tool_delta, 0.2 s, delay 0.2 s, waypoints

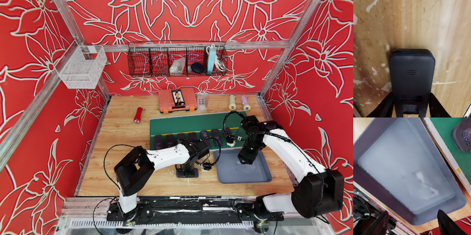R 321 743 322, 0 100 -2, 59 2 81, 68. L 36 833 280, -1 100 0, 1 0 -100, 47. Camera 864, -2 79 61, 100 2 0

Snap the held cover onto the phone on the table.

R500501500499500501501 L493505523497495500456
